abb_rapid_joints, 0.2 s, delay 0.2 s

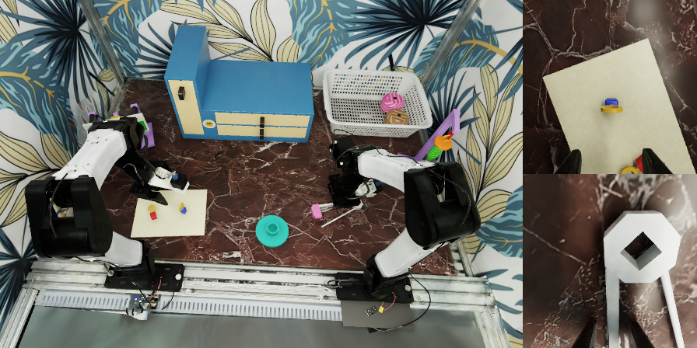R joints 17 92 49 -46 -1 94, 243 -226 13, 1 2 -100, -97 -23 -1, 23. L joints 7 80 56 -74 23 113, 199 264 101, -9 -39 -92, -97 25 -1, 43. Camera -173 6 848, 52 0 -86, 4 -100 2
T_ROB_R: MoveAbsJ [17.3,91.7,49.3,-45.5,-0.6,94.2], vmax, fine, tool0;
T_ROB_R: g_MoveTo 22.7;
T_ROB_L: MoveAbsJ [6.5,79.9,56.2,-73.7,22.6,112.6], vmax, fine, tool0;
T_ROB_L: g_MoveTo 43.2;

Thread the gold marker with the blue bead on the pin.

T_ROB_R: MoveAbsJ [17.3,92.1,49.4,-46.0,-0.5,94.3], vmax, fine, tool0;
T_ROB_R: g_MoveTo 0.0;
T_ROB_L: g_MoveTo 43.3;
